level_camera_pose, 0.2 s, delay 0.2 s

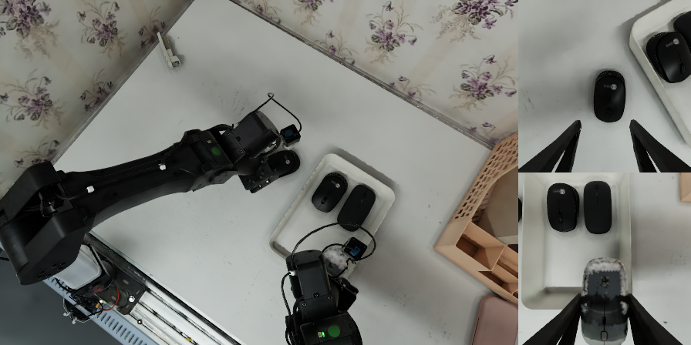R 139 733 -7, 29 88 37, 82 -3 -58, 57. L 13 740 230, 40 89 24, 46 3 -89, 65. Camera 809, 0 96 27, 100 0 0
R535683248529588537582497442057 L503685307540589524546503411065

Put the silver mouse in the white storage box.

R534681251528587541582500443046 L504682306545587521543500410064
